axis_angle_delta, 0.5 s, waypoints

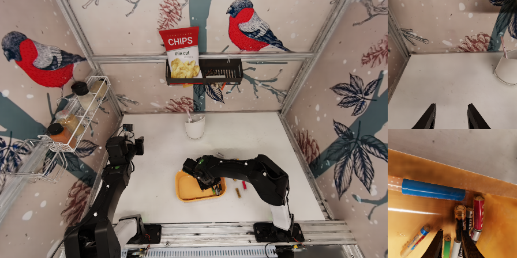R 220 -28 27, 19 -23 -95, 34 -90 28, 21. L 366 323 213, 92 -6 -39, -6 -100 1, 37. Camera -109 55 858, 63 0 -77, -1 -100 -1

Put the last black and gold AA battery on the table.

right position: 0.5 -0.2 1.1; rotation: -0.15 -0.98 -0.10 2.0; gripper: 2.2
left position: 0.0 0.0 0.1; rotation: 0.38 0.69 0.62 0.4; gripper: 3.7
